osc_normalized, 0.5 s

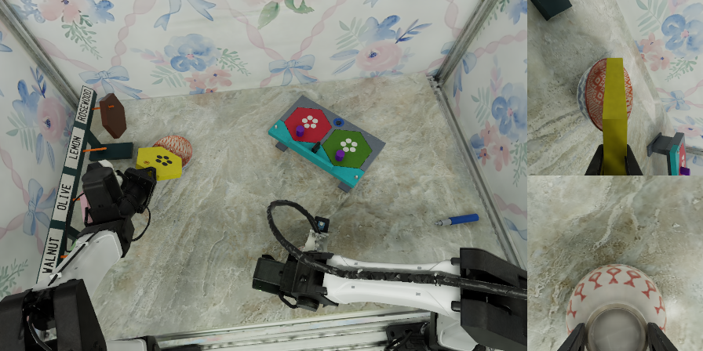R 179 -57 69, 44 -19 -88, -35 -94 2, 49. L 422 308 122, 83 -20 -51, 38 -47 80, 15. Camera 3 52 853, 47 -2 -88, -9 -100 -2

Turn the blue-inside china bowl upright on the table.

[0.000, 0.000, 0.000, 0.000, 0.000, 0.000, 0.85, 0.050, 0.150, 0.194, 0.496, 0.179, -0.316, 1.00]
